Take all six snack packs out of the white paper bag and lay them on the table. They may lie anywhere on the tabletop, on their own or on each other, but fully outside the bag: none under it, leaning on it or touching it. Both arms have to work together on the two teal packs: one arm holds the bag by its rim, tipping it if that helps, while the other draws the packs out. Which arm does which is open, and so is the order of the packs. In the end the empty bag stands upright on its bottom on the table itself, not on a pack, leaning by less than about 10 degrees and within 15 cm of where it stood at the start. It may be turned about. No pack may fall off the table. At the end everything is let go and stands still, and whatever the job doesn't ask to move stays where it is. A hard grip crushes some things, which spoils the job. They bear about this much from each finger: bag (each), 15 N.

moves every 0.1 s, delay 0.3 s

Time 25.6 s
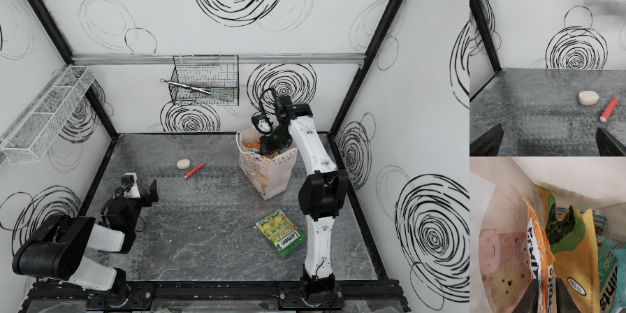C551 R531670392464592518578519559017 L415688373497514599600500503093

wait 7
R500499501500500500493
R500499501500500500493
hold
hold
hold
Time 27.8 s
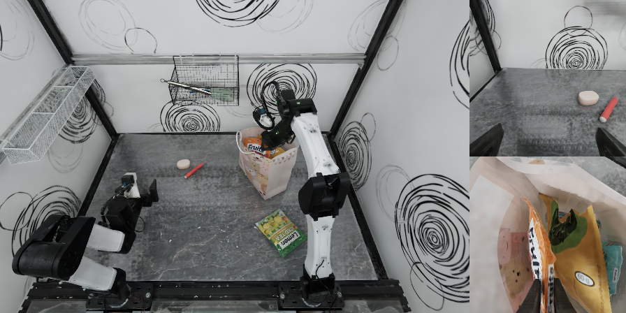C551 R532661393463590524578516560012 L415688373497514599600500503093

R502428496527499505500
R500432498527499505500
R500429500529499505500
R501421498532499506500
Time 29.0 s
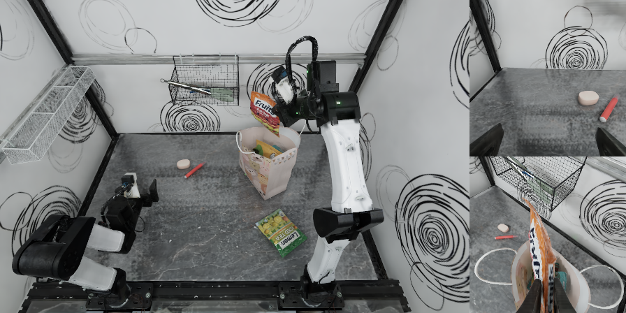C551 R535615390456559568578488562011 L415688373497514599600500503093

R501478500509500502500
R501481499508500501500
R501484498507500501500
R500490498504500500500
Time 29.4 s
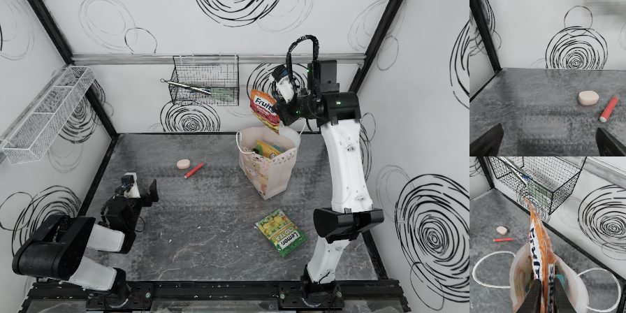C551 R535614391455556570578486561011 L415688373497514599600500503093

hold
R500506504
R500508504
R500507504
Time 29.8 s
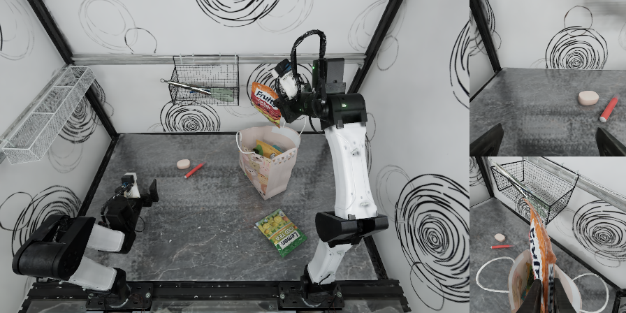C551 R535607390454550574578482560011 L415688373497514599600500503093

R500507504
R500507504
R500505502
R500502499
R501501498
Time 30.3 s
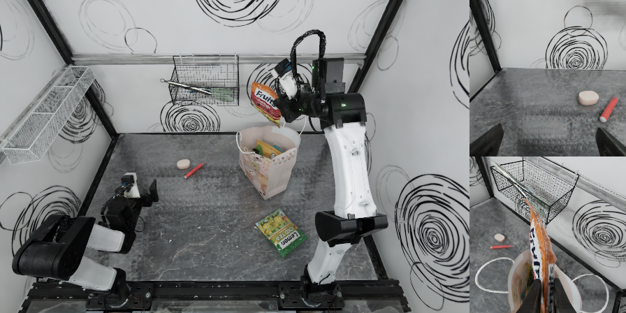C551 R535609391455550573578483560011 L415688373497514599600500503093

R501500498
hold
hold
hold
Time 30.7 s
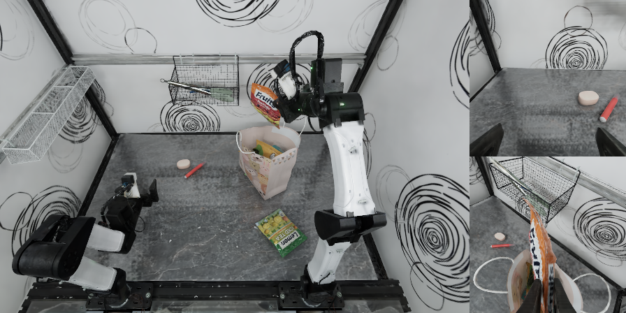C551 R535609391455551573578483560011 L415688373497514599600500503093

hold
hold
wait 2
R500498498
R500497498
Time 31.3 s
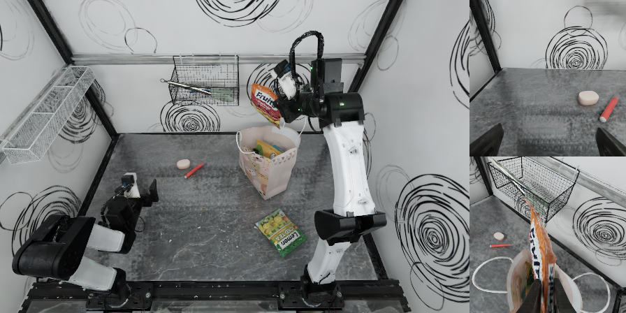C551 R535610391455552573578483560011 L415688373497514599600500503093

R500497498
R500497498
R499499488502500498500
R497502478503500495500
R495503467505499491500
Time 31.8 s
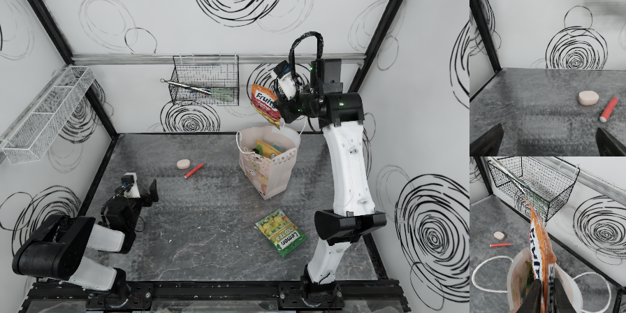C551 R535610391455552573578483560011 L415688373497514599600500503093

R492498462509499489500
R492496462512499488500
R494498465512500487500
R495500468511501487500
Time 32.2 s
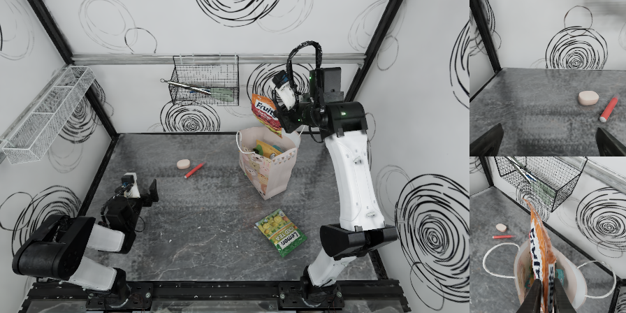C551 R534613380458555572576478561011 L415688373497514599600500503093

R496502471510501487500
R497504471510502486500
R497505470510503486500
R498504470510503486500
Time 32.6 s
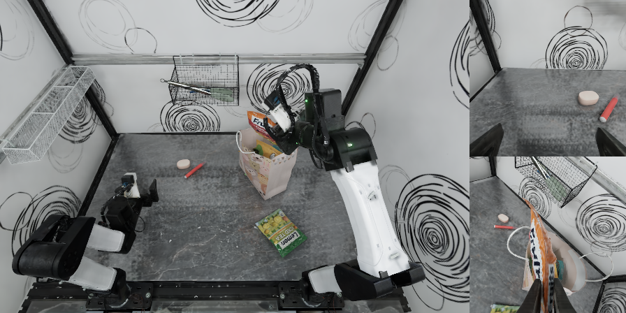C551 R531613363462553576570463561011 L415688373497514599600500503093

R498506471510504486500
R498508472510505486500
R499510478508506487500
R498516482508508486500
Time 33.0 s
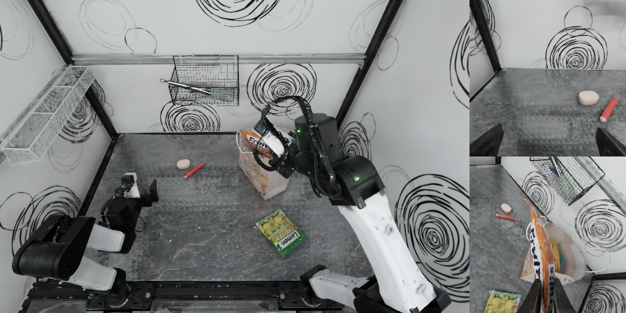C551 R528615349466551579562449560011 L415688373497514599600500503093

R498521484508510486500
R499522488507510488500
R499525493508510489500
R499527496509511489500
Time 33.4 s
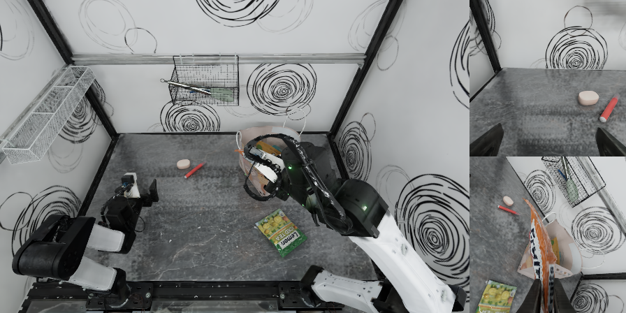C551 R523620337469549581551437558011 L415688373497514599600500503093

R498524498508510491500
R493525502509509493500
R492527507509509494500
R490530507509508493500
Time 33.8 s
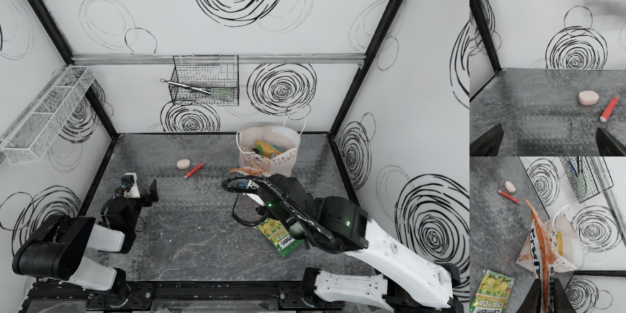C551 R521631332476549584541427555011 L415688373497514599600500503093

R486531507509506494500
R484531508510506495500
R483534509510506494500
R482535509509505494500
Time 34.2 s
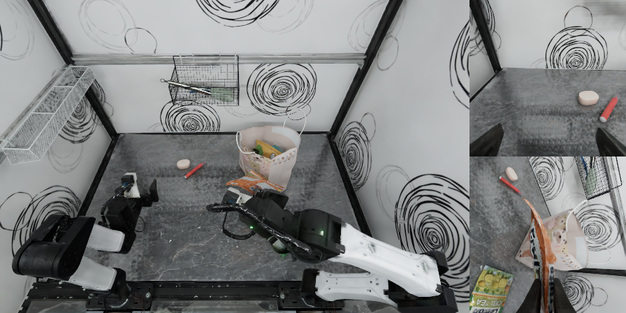C551 R518642331482547586536421550011 L415688373497514599600500503093

R482534509510505494500
R483533509510505494500
R483533508510504493500
R483534508510504492500
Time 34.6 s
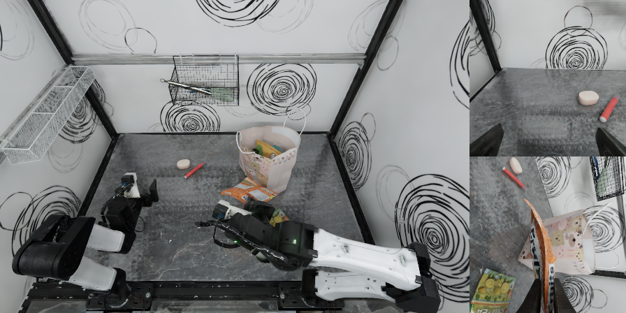C551 R513656333486545588530417547011 L415688373497514599600500503093

R484534507511504492500
R484535507511503492500
R484535507511503492500
R484534507511503493500
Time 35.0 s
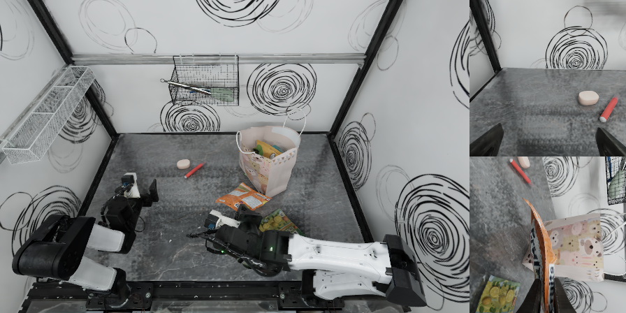C551 R507670334490542590523413543011 L415688373497514599600500503093

R485534506511504493500
R486535506511504493500
R488534505510504494500
R494535505509503496500
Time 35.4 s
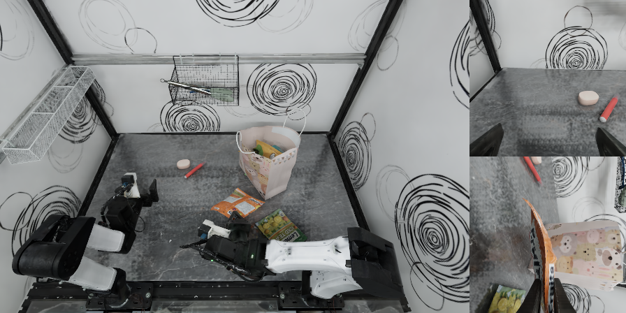C551 R502684335492538592514409539011 L415688373497514599600500503093

R498536504508503497500
R502531503508504498500
R502525502507504499500
R503520502507504500500
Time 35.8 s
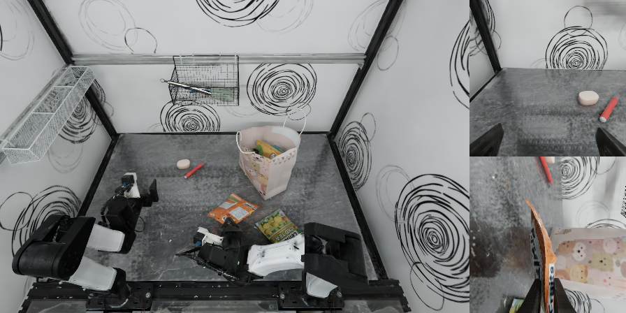C551 R498697336493535593509407536011 L415688373497514599600500503093

R504511502506504500527
R506506502506504498527
R507503501505503497516
R508504500504503496500
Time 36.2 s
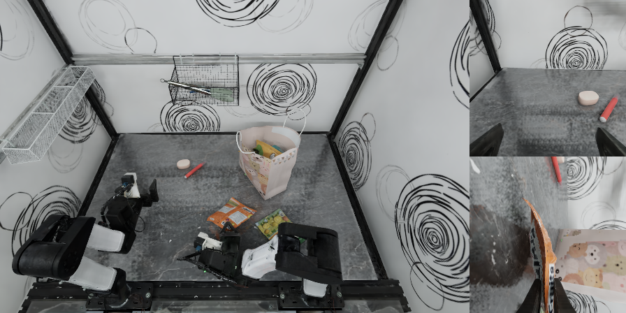C551 R497705336493534594510407534022 L415688373497514599600500503093

R507503492503503495500
R504502484503503494500
R499496472502502494500
R494489466502503496500
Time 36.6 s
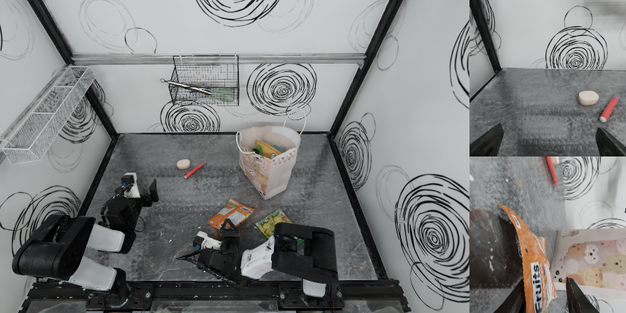C551 R497703336494531595513406532038 L415688373497514599600500503093

R499489472502504496500
R508475480502505494500
R516462488503506492500
R524451502500507496500
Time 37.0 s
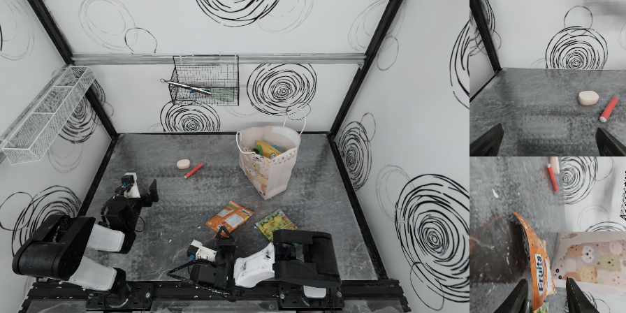C551 R490700325490532594515407533038 L415688373497514599600500503093

R528444513498507503500
R539449527494508508500
R542460536490509510500
R541471539487508510500
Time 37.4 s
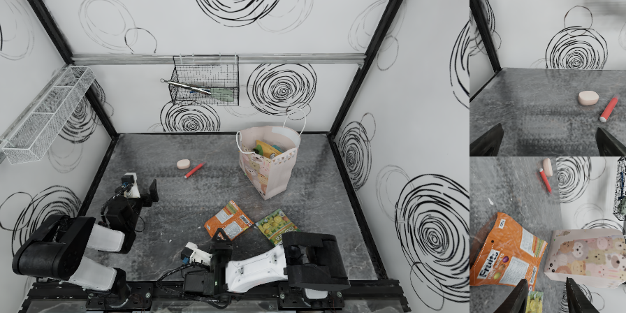C551 R492687324494532594519408533038 L415688373497514599600500503093

R536478537485505510500
R531480535484503511500
R528479534483502513500
R524474534483502516500
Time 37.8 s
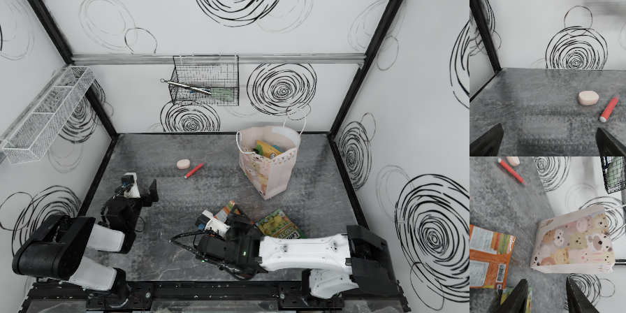C551 R507670338500539592542417535038 L415688373497514599600500503093

R522471534483501518500
R522472533482500518500
R522475531482500518500
R521476530481499519500
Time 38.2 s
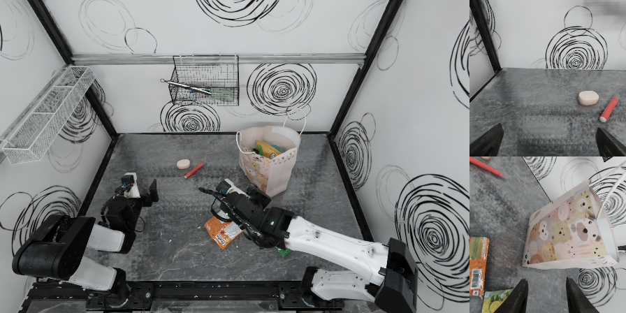C551 R519660351501550587561431539038 L415688373497514599600500503093

R518479530480499520500
R514487528480498519500
R510492524481497518500
R504498516483497516500
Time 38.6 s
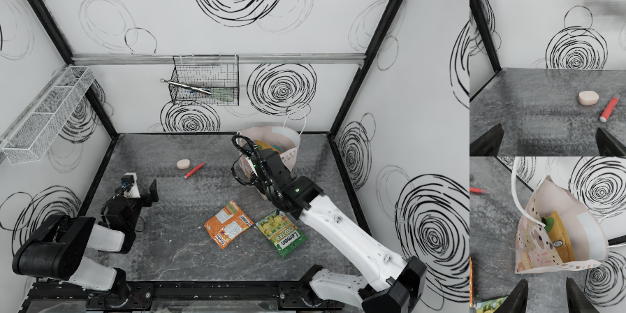C551 R531646365497558581578451538038 L415688373497514599600500503093

R503500517483498517500
R503500517484499517500
R504500518485500517500
R501504510487500513500
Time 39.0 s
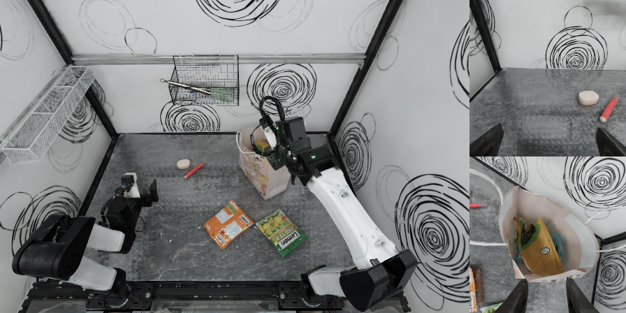C551 R537640375490566575586468540038 L415688373497514599600500503093

R497506506488499512500
R497506505489499511500
R499505507490500510500
R500505508491501509500
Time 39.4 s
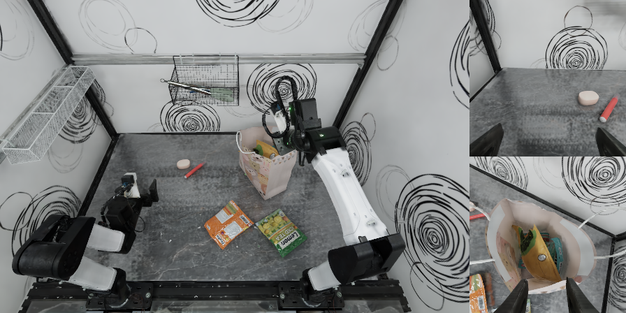C551 R541638381484570570590482539038 L415688373497514599600500503093

R499506506491500508500
R498506505492500508500
R499506505492500508500
R499506504492500508500
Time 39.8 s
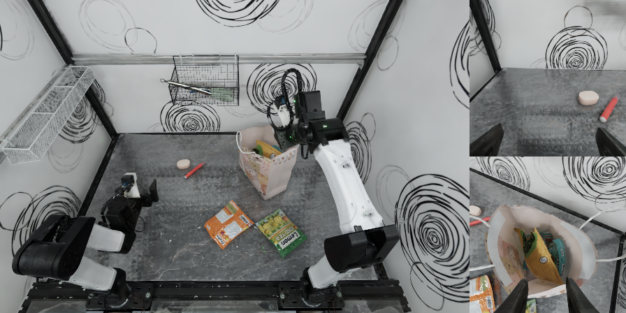C551 R542636385480572567592489539038 L415688373497514599600500503093

R498506504493500507500
R497507502493499506500
R495508500494499505500
R495508499494499504500
